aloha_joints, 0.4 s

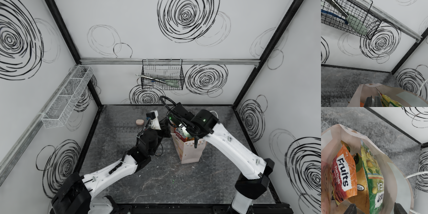R joints 48 105 123 -87 38 15, 326 -85 325, 64 -19 -74, 27 -85 46, 42. L joints -46 80 51 27 -20 -30, 359 31 319, 90 -43 -3, -36 -79 50, 4. Camera -75 64 892, 67 0 -74, 0 -100 1
[-0.799, 1.388, 0.883, 0.477, -0.345, -0.522, 0.04, 0.845, 1.838, 2.150, -1.515, 0.669, 0.266, 0.45]

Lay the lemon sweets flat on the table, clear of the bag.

[-0.793, 1.346, 0.858, 0.498, -0.336, -0.515, 0.00, 0.832, 1.942, 2.243, -1.566, 0.642, 0.205, 0.45]
